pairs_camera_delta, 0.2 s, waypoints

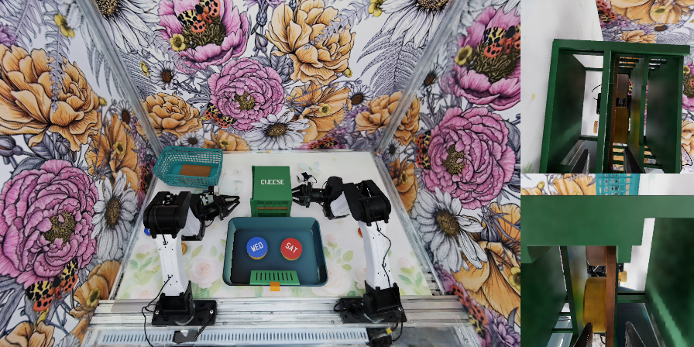R 121 89 967, -100 -2 4, 2 64 77, 25. L -99 113 957, 88 -32 35, 4 -69 -73, 27. Camera 886, -2 -64 -77

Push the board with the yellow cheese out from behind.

R: position x=+1 y=-2 z=+1 rotation rx=+0.0 ry=+0.3 rz=+0.3 grip=-1 | L: position x=+1 y=-10 z=-13 rotation rx=+4.2 ry=+1.6 rz=+0.6 grip=-1
